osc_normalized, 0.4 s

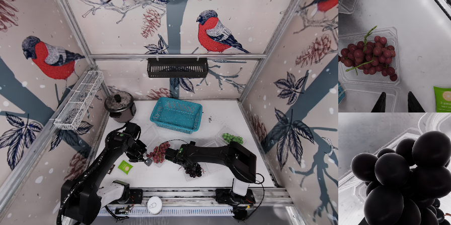R 175 -71 43, 28 -28 -92, -39 -91 16, 44. L 184 199 130, 7 -33 -94, -73 63 -27, 26. Camera -126 53 880, 64 0 -77, 0 -100 0

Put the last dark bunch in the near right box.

[-0.008, 0.002, 0.000, 0.005, 0.012, -0.001, 0.46, 0.000, 0.000, 0.000, 0.000, 0.000, 0.000, 0.43]
